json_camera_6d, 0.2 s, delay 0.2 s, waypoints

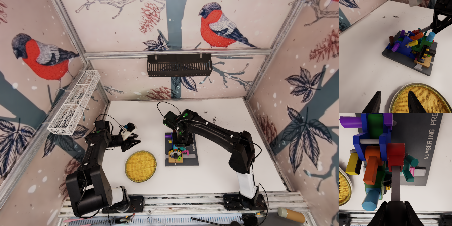R 66 178 800, 1 62 79, 100 -3 1, 21. L -174 141 795, 77 3 64, 46 67 -58, 36. Camera 883, -1 -64 -77
{"right": {"position": [0.066, 0.178, 0.800], "rotation": [-0.025, -0.786, 0.617, 1.000, -0.026, 0.006], "gripper": 0.021}, "left": {"position": [-0.174, 0.141, 0.795], "rotation": [0.451, -0.739, -0.500, 0.459, 0.673, -0.580], "gripper": 0.036}}

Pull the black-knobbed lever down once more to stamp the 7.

{"right": {"position": [0.072, 0.203, 0.798], "rotation": [-0.021, -0.717, 0.696, 0.998, -0.055, -0.026], "gripper": 0.017}, "left": {"position": [-0.174, 0.141, 0.795], "rotation": [0.458, -0.735, -0.499, 0.456, 0.677, -0.578], "gripper": 0.036}}
